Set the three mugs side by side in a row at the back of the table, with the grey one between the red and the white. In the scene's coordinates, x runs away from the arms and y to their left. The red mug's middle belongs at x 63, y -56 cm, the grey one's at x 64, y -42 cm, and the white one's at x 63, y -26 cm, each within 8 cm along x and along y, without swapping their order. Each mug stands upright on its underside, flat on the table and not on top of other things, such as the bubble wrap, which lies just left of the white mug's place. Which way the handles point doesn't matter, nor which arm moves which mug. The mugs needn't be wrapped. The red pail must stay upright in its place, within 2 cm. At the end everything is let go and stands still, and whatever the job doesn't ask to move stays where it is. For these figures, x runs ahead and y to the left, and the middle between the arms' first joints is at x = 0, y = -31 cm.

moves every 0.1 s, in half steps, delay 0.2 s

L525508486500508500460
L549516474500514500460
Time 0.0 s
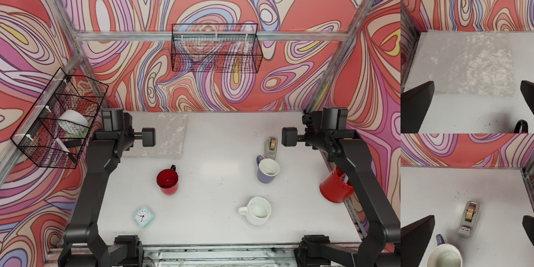C550 R593642374499561580600499502087 L442644375497562579600501502086

L581526455498526500464
L599530444498534500486
L610536438498540500506
L613536437498540500500
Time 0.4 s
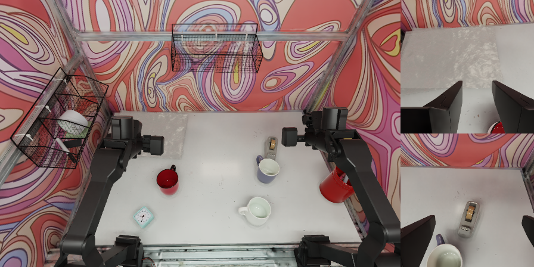C550 R593642374499561580600499502086 L454648368507562578599501490032

L613538437498542500500
L611538436498544500500
L611538434498544502500
L613538435498544502500
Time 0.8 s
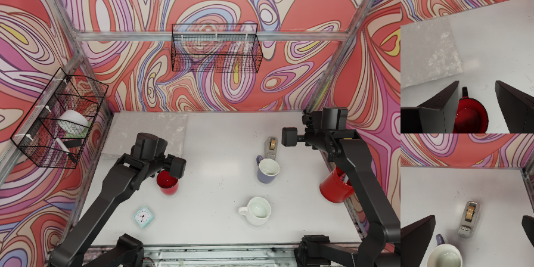C550 R593642374499561580600499502086 L477656355530564571592500461035

L611538436498542502500
L611540436498542502500
L611540434498540502500
L611540434498538502500
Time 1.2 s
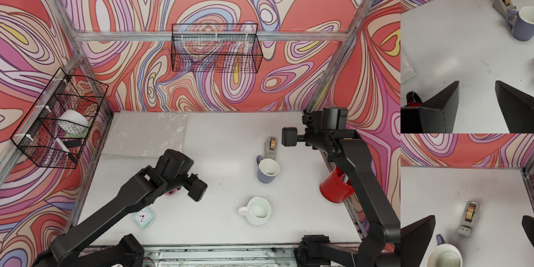C550 R593642374499561580600499502086 L499664342549565558576500435035

L611540434498536502500
L611540434498534502500
L611538434498530500500
L611538434500530500500
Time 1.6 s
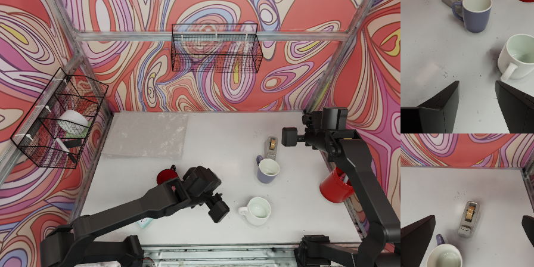C550 R593642374499561580600499502086 L522672328562567542556500417035

L602534439500526500500
L593530443500522502500
L574524458500516500500
L557520467500512500500
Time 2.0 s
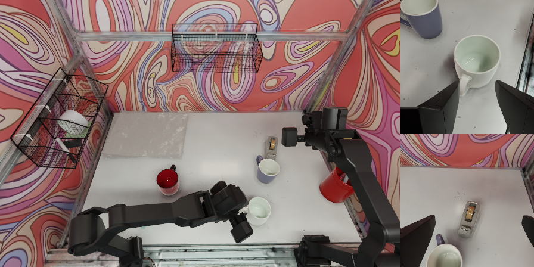C550 R593642374499561580600499502086 L543680315568568528539499408035

L529508485
L511502494
hold
hold
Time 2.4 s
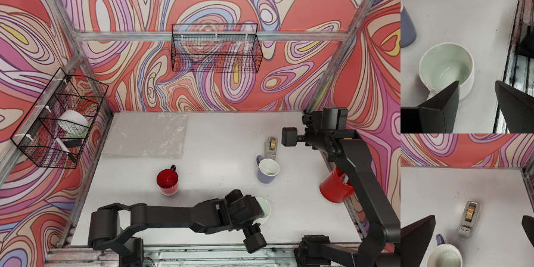C550 R593642374499561580600499502086 L552684309569568523532499405035

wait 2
L515514507
L530530515
L544540518
L550542517
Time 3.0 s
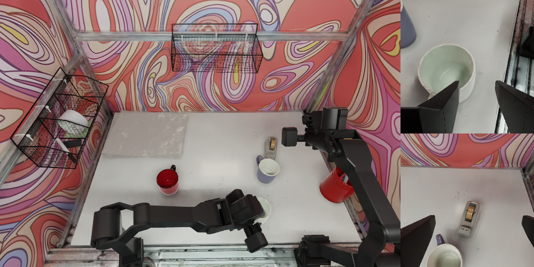C550 R593642374499561580600499502086 L554685310569568524533499406035

L544540514
L536534512
L525524508
L517518507
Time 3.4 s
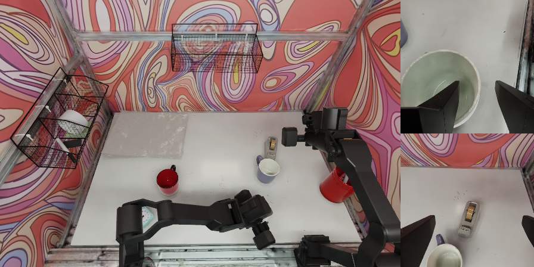C550 R593642374499561580600499502086 L562694313569568524533499406035

L511508504500500500464
L506504501500500500464
L502502500500500500480
L500502500500500500492
